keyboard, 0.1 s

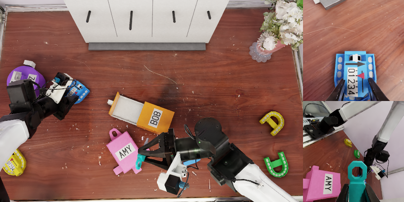R -14 662 20, -97 20 -12, -24 -76 61, 21. L -274 830 227, 43 72 54, 80 -3 -60, 34. Camera 859, 1 97 24, 100 -1 0

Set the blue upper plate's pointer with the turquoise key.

R> x21 L> a1 r2 z20
